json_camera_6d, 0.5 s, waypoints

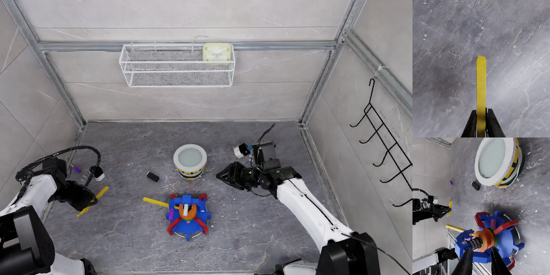R 55 138 798, -75 15 64, 63 47 63, 22. L -420 234 868, 24 43 87, 83 38 -42, 8. Camera 885, 0 -65 -76
{"right": {"position": [0.055, 0.138, 0.798], "rotation": [0.203, -0.872, 0.446, 0.625, 0.466, 0.626], "gripper": 0.022}, "left": {"position": [-0.420, 0.234, 0.868], "rotation": [0.507, -0.819, 0.267, 0.827, 0.376, -0.417], "gripper": 0.008}}

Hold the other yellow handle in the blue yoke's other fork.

{"right": {"position": [-0.002, 0.146, 0.812], "rotation": [0.196, -0.818, 0.540, 0.448, 0.565, 0.693], "gripper": 0.027}, "left": {"position": [-0.336, 0.208, 0.844], "rotation": [0.595, -0.795, 0.120, 0.714, 0.455, -0.532], "gripper": 0.000}}
